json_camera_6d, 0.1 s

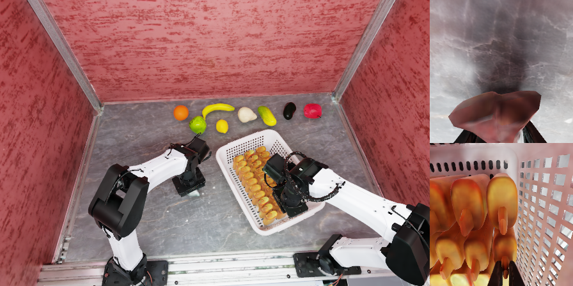R 226 212 812, 2 56 83, 40 75 -52, 5. L -88 175 923, 2 55 83, 88 -40 25, 41. Camera 890, -2 -56 -83
{"right": {"position": [0.226, 0.212, 0.812], "rotation": [0.916, -0.344, 0.206, 0.400, 0.755, -0.520], "gripper": 0.005}, "left": {"position": [-0.088, 0.175, 0.923], "rotation": [-0.469, -0.731, 0.496, 0.883, -0.399, 0.246], "gripper": 0.041}}

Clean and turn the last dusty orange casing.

{"right": {"position": [0.226, 0.212, 0.812], "rotation": [0.916, -0.345, 0.206, 0.401, 0.754, -0.521], "gripper": 0.019}, "left": {"position": [-0.089, 0.182, 0.929], "rotation": [-0.467, -0.728, 0.501, 0.884, -0.395, 0.251], "gripper": 0.072}}
